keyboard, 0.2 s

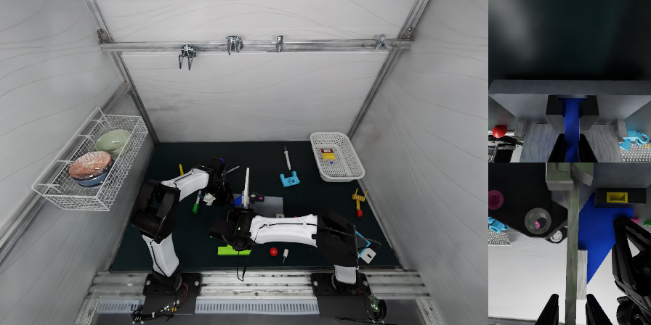R -4 720 377, 10 47 88, -99 1 11, 22. L -61 797 435, 49 87 -4, 9 0 100, 12. Camera 862, -1 76 65, 100 1 0

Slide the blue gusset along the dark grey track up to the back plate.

R> a1 r5 s10 L> x12
